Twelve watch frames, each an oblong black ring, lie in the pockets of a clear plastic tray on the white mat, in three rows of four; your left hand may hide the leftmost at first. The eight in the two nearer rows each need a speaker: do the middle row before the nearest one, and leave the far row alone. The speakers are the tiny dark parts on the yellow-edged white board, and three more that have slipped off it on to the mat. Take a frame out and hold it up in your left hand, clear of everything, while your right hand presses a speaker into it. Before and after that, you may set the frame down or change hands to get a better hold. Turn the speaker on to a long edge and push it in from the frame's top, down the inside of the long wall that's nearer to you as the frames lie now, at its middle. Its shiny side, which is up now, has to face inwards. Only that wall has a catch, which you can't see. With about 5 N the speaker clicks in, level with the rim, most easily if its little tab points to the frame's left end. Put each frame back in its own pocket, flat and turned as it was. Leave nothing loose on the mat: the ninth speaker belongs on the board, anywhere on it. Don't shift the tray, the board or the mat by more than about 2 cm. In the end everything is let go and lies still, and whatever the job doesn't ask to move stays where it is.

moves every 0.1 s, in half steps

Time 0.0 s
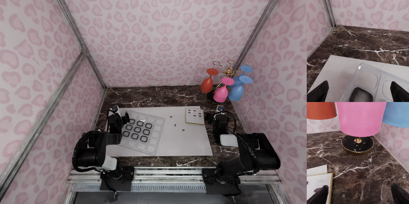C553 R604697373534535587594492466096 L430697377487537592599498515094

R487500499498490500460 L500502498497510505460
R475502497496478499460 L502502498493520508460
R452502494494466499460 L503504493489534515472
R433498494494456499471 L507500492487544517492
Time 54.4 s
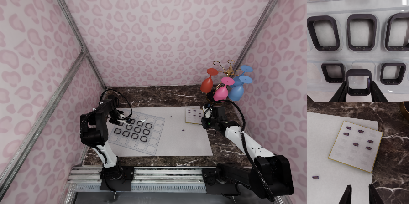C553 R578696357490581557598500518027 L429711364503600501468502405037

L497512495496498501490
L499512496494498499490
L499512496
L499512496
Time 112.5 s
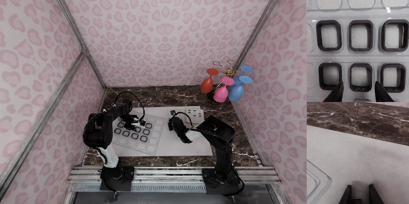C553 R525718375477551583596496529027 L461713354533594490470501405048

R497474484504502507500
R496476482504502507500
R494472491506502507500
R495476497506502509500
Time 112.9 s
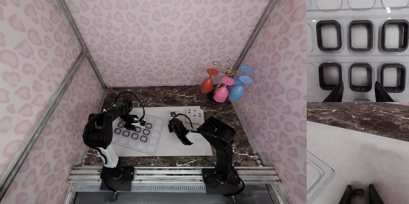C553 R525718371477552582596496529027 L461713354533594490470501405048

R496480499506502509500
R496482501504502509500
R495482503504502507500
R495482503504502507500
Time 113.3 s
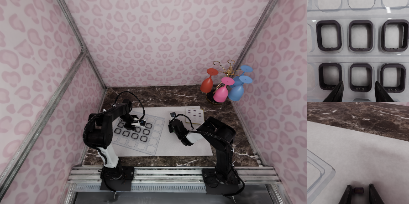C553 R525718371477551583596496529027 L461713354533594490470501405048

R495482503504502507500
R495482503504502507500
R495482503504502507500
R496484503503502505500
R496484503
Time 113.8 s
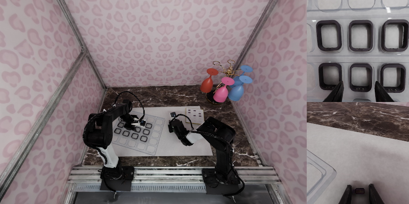C553 R525718371477550583596497529027 L461713354533594490470501405048

R498486502
R498486502
R498490502
R498496502
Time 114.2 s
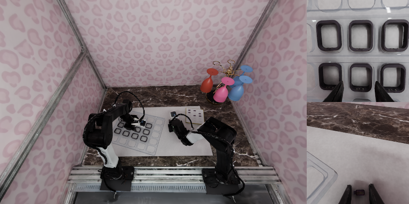C553 R525716372476549584596498528027 L461713354533594490470501405048

R500500500
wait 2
R500508500 L502502500
R498512500 L504506499498500500500
R498516500 L504506499
R500522500 L502512498496500501500
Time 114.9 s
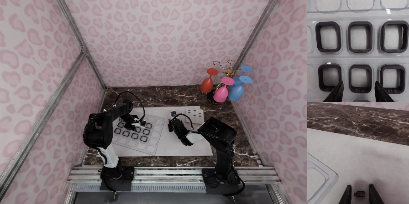C553 R524715372476548585596499528027 L462713354533594490469501405048

R502530498 L499518496494500499500
R504536497 L499522494492500500500
R503534495 L499522494492500500500
R503530495 L499520496492500502500
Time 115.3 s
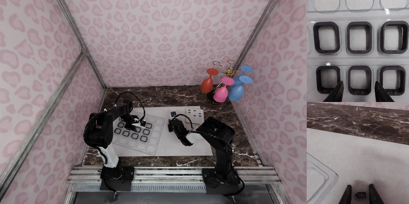C553 R524716372475547585596500528027 L462714353533594489469500405048

R503526495 L497516496494500501500
R503526495 L498514498
R505528495495500497500 L498514498
R505528495495500495500 L498514498
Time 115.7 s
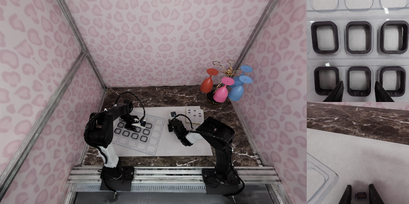C553 R524717372476547585596499528027 L462715353533594488469498405048

R505524495495500497500 L498510498
R504514497 L498504500
R502508498 L498500502
R502508498
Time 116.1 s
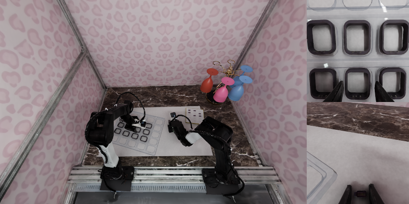C553 R524718372476548584596499528027 L462716353532594486469497405048

R504506497
R504506497
R504508497
R504506497
R504506497
R502506498
R502506498
R502506498
R502506498497500496485 L500500502500500500460
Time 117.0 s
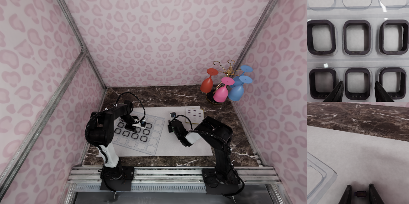C553 R524718372476548584596500528025 L462716353532594486469497405042

R502506498497500496485 L500500502500500500460
R502506498497500496489 L500500502500500500464
R502506498 L500500500500500500464
R502506498 L500500500500500500464
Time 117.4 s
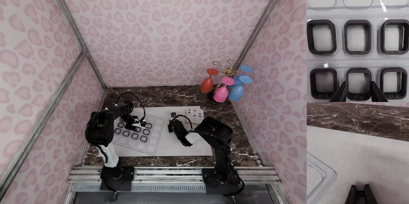C553 R524718372476548584596500528015 L462716353532594486469497405037

R502506498
R502488498497500496485 L500494502
R502470498498500498485 L500488502504500499490
R504454497500500498488 L501478504
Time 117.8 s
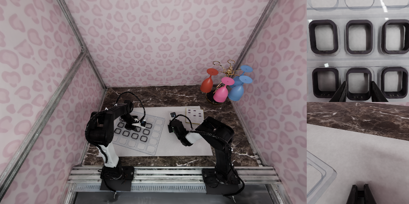C553 R524718371476549584596499528012 L462716354533594487469497405037

R500440502502500500488 L500470502506500499490
R495422505495504505488 L500454502506500499490
R490406510488508509490 L500442502506500499490
R502392510478512513490 L524430499506498499490
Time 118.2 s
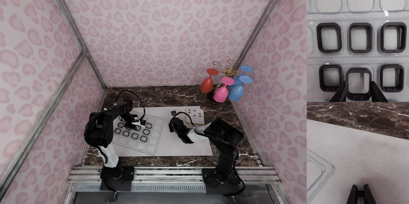C553 R526713370481559579596496526012 L462711355533594488469499405037

R519392504470516514490 L549428492
R541422489464514512490 L574446482500496500490
R556452482461516508490 L585464478498492500490
R553470479463512508490 L580480481498488500490
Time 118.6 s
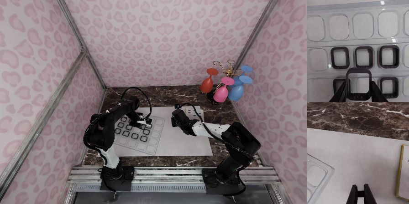C553 R533704368486572568598501518012 L474705352532594487466499406037

R548472478465510509490 L579486486498486500490
R543460483470510512490 L583486495502486500490
R539450490476510513490 L582488503504486499490
R537446492479512515490 L585494505504486499490
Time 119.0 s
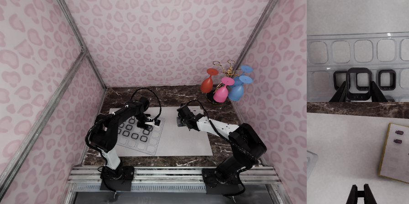C553 R543704363492585552599503511012 L487704349532594487467498406037

R539448492477512515490 L585502505502484500490
R539450492479510515490 L580506504502484500490
R539450492479510515490 L583504505504486499490
R539450490478510513490 L585502507504486499490
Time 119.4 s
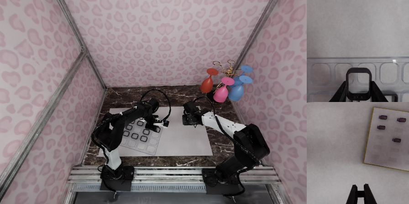C553 R552703360495593537600505502012 L500705347532594486469496405037

R537450492478508513490 L586500509504486501490
R539452492478508513490 L588502508504486501490
R543458489476508511490 L587504506504486501490
R540466487475506509490 L583506505504486499490
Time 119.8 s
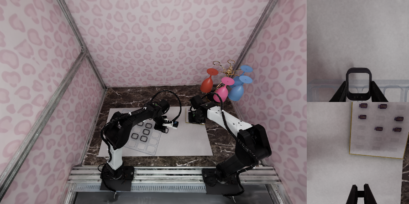C553 R561698357495597522600507493012 L514705345531594486471495404037

R538470488473506508490 L579514506504486499490
R534476489473504508490 L569518508504486499490
R531478491475504509490 L559520510506488499490
R516478497486502509490 L541514512506490499490
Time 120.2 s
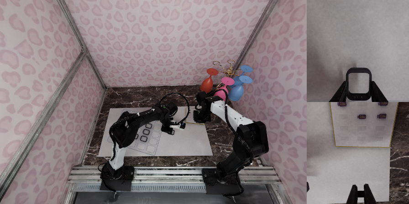C553 R568697354495600506599505486012 L524709344530594485474494404037

R508480500489500508490 L526516515506490499507
R503480505491500508490 L518520519507490496500
R506480509491502508490 L516524517507492496500
R507480513493502508490 L513526514506494499500
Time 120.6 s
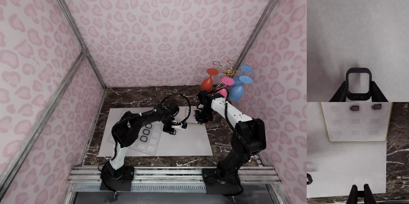C553 R570696352495600497599505483012 L526711345532594487476495403037

R504482511497500507490 L508528509504494499500
R499482513502500508490 L505530505504494501500
R495484515506498507490 L503530504504496501500
R494484520508498507490 L503530504
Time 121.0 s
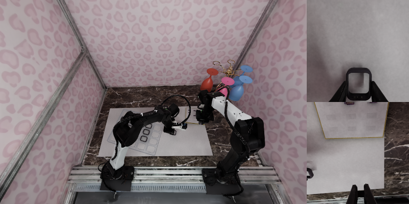C553 R571696351495600492598504483012 L527713345532594488477495403037

R492484522510498508490 L503528504
R493484524512498508490 L501522504
R494488520509500506490 L501516506
R495490517509500504490 L501512504
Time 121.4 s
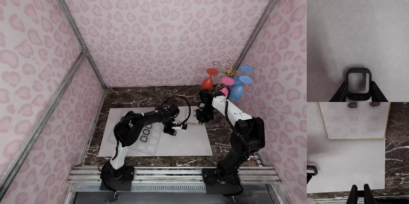C553 R570695352493600493598506483012 L527715345532594488477495403037

R497492513507500503490 L501512504
R498494509506500501490 L501512504
R499496506 L500510502
R500498502 L500508502
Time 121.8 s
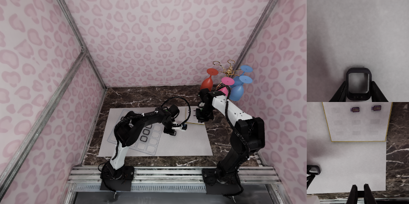C553 R570694354492600495598507483012 L527716345532594489477496403037

L500504502
hold
R502498498
R502498498
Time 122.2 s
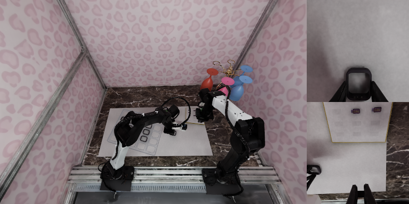C553 R570694354492600496598508483012 L527717346532594490478497402037

R501498496
hold
hold
R502502498
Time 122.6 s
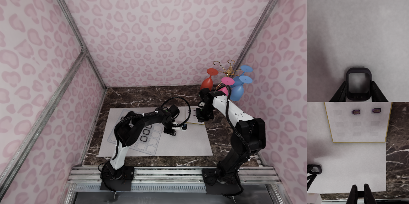C553 R570693354492600497598508483012 L527717346532594490478497402037

R502504498
R502504498
R502504498 L500500498500500500514
R502504498 L500500498500500500510
R500504498 L500500498500500500505
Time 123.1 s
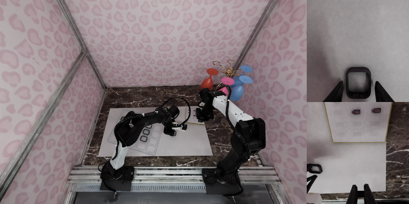C553 R570693354492600497598508483012 L527717346532594490478497403048

R500504498
R500504498
hold
hold
L500488502500500498510
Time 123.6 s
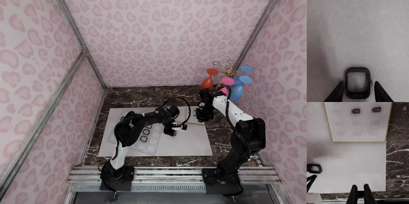C553 R570694354492600497598508483012 L527717345531594490478497403049

L500478502500500498510
L500474502503490493525
L503470504506480489520
L503466505510468480510
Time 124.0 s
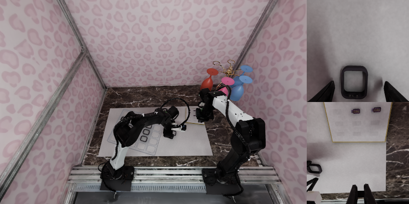C553 R570694354492600497598508483012 L525718344532594490483495402075

L511454512517460474500
L521446520522454467500
L529444529523452464500
L529446531525450464500
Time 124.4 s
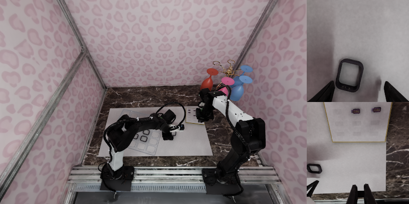C553 R570694354492600497598508483012 L524716342540591502503501400076

L527448533525448464500
L525446533525446464500
L526442535525446462500
L526438537526446460500
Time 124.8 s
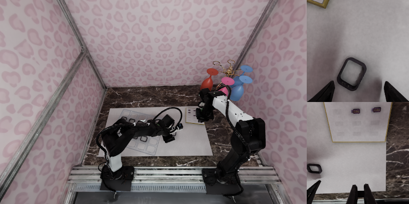C553 R570694354492600497598508483012 L524715342547586520526508404076

L524438538526446460500
L524436536526446460500
L524436536526444460500
L525438533526444460500
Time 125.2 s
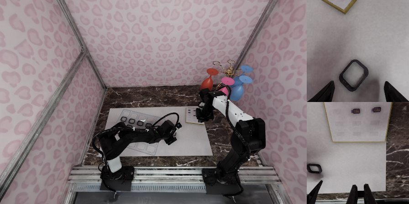C553 R570694354492600497598508483012 L525714342549579537548511413076

L523442530526442460500
L521446530526442460500
L516452529526442460500
L513458532526440460500
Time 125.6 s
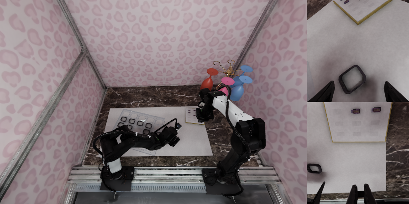C553 R570694354492600497598508483012 L528711342548568556568511428076

L507468531525440462500
L500476531523440463500
L496476529523440463500
L494472530523440463500
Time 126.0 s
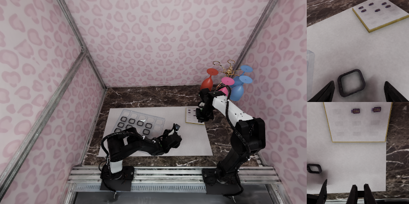C553 R570694354492600496598508483012 L529712342540557572585507447076

L494472528523440463500
L493468526521444465500
L499464527521448465500
L499472525517460476500
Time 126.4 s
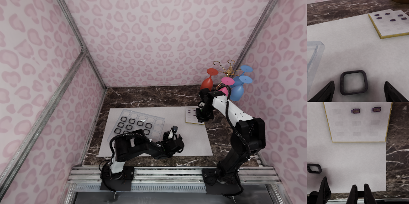C553 R570694354492600496598508483012 L528713343529548583594500467076

L496488521513472485500
L493492518511482492500
L495496513507488496500
L499496513508492498500
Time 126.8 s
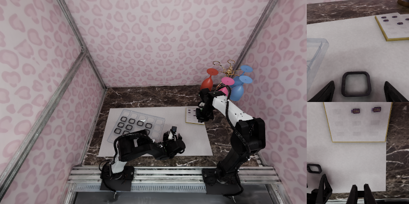C553 R570694354492600496598508483012 L527714344524546585596499473076

L500498510506492499500
L498502511506492501500
L500502510506494501500
L500498510506494499500
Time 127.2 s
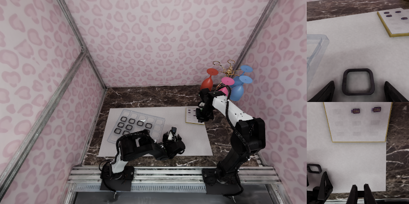C553 R570694354492600496598508483012 L526717344522547585597502474076

L502496510506494499500
L502494510506494499500
L502494510506494499500
L502494510506494499500
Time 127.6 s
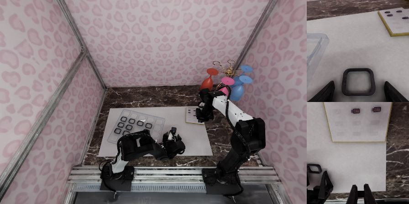C553 R570694354492600496598508483012 L526718344522547586597501475076

L502494510504496501500
L502494508504496501500
L502494508504496501500
L502494508504496501500
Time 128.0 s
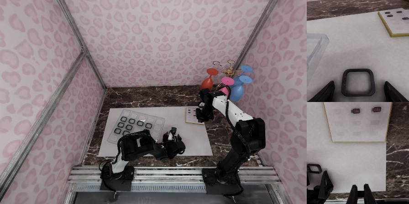C553 R570694354492600496598508483012 L526718344522546586597501475076

L500494508
L497494507
L497494505
L499494504
